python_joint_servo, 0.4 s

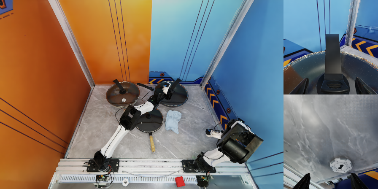R joints -49 88 47 -52 8 -105, 128 -490 37, -12 -6 -99, 82 -57 -7, 58. L joints -41 155 124 27 3 -1, 553 -182 147, 72 -69 -7, -69 -72 1, 70. Camera -145 43 885, 66 2 -75, 1 -100 -1
right.servo_j([-0.861, 1.534, 0.822, -0.900, 0.139, -1.830])
right.gripper.move(0.058)
left.servo_j([-0.710, 2.700, 2.158, 0.480, 0.052, -0.013])
left.gripper.move(0.070)

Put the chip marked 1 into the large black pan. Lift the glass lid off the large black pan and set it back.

right.servo_j([-0.862, 1.594, 0.763, -0.718, 0.140, -1.832])
left.servo_j([-0.709, 2.778, 2.301, 0.360, 0.070, -0.001])
